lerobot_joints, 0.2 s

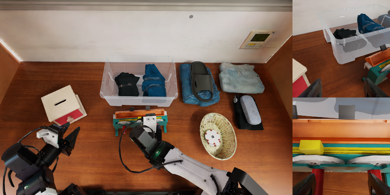R joints 51 86 43 -10 32 34, 294 -29 105, 73 7 -68, 9 -100 0, 54. L joints 39 38 25 -18 60 27, 250 265 219, 88 -39 -27, -40 -92 1, 45. Camera 60 -15 820, 47 -1 -88, 0 -100 1
{"right_j1.pos": 50.7, "right_j2.pos": 86.1, "right_j3.pos": 43.3, "right_j4.pos": -9.6, "right_j5.pos": 32.2, "right_j6.pos": 34.1, "right_grip.pos": 56, "left_j1.pos": 39.1, "left_j2.pos": 37.5, "left_j3.pos": 25.2, "left_j4.pos": -17.8, "left_j5.pos": 59.7, "left_j6.pos": 27.1, "left_grip.pos": 47}

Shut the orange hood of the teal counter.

{"right_j1.pos": 47.2, "right_j2.pos": 86.1, "right_j3.pos": 53.7, "right_j4.pos": -21.3, "right_j5.pos": 29.5, "right_j6.pos": 34.5, "right_grip.pos": 37, "left_j1.pos": 39.1, "left_j2.pos": 37.5, "left_j3.pos": 25.2, "left_j4.pos": -17.8, "left_j5.pos": 59.7, "left_j6.pos": 27.1, "left_grip.pos": 48}
